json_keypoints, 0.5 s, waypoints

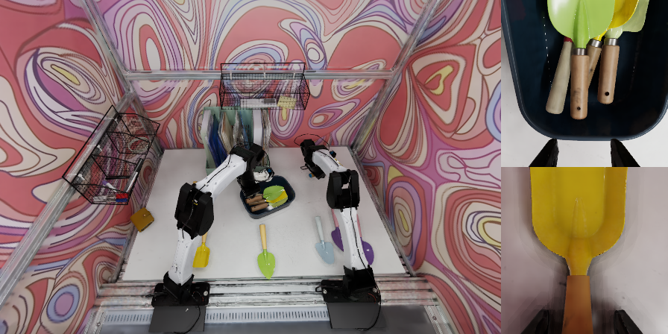R 547 -322 15, 22 -50 -84, -90 -44 3, 48. L 361 51 124, 4 -10 -99, -91 -41 0, 40. Camera -127 55 880, 64 -1 -77, -2 -100 0
{"right": {"points": [520.2, -262.8, 116.0, 577.0, -307.5, 14.4, 516.2, -337.3, 16.1]}, "left": {"points": [355.5, 63.6, 243.3, 333.1, 38.9, 124.2, 388.0, 63.7, 123.9]}}

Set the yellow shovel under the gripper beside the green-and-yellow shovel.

{"right": {"points": [521.0, -262.3, 115.9, 576.7, -306.3, 14.0, 519.4, -335.3, 15.4]}, "left": {"points": [355.5, 63.6, 243.3, 333.0, 38.9, 124.2, 388.0, 63.7, 123.9]}}
